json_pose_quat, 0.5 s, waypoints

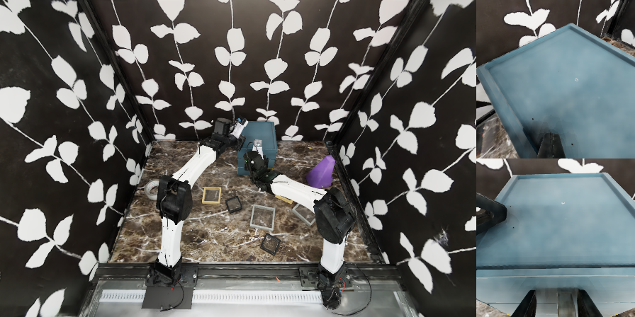R 472 -35 198, 92 -3 -38, -4 -100 -2, 37. L 549 24 236, 65 -58 -49, -66 -75 1, 0. Camera -113 52 907, 62 -1 -78, 0 -100 1
{"right": {"position": [0.472, -0.035, 0.198], "rotation": [0.005, 0.831, -0.023, 0.556], "gripper": 0.037}, "left": {"position": [0.549, 0.024, 0.236], "rotation": [0.183, 0.808, -0.303, 0.472], "gripper": 0.000}}

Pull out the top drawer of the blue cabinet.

{"right": {"position": [0.475, -0.041, 0.192], "rotation": [0.018, 0.836, -0.014, 0.548], "gripper": 0.000}, "left": {"position": [0.548, 0.027, 0.208], "rotation": [0.176, 0.825, -0.302, 0.444]}}
